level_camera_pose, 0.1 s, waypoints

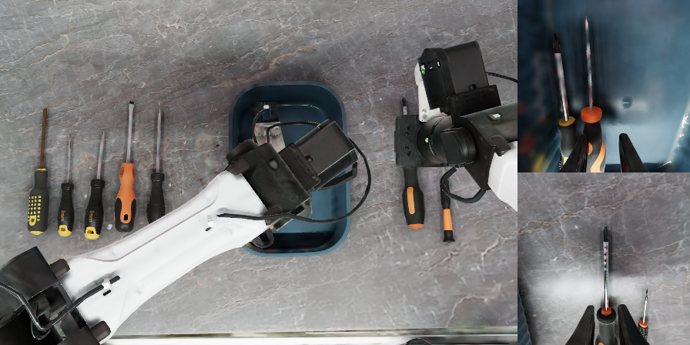R 223 725 159, -2 98 20, 100 2 2, 23. L 18 743 89, 2 99 12, 100 -3 4, 30. Camera 777, 0 99 16, 100 0 0
R556681290498598520600502502023 L504686272502599512600497504030

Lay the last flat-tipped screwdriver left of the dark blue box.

R556674289497597523600503502024 L503686272501599511600498506031
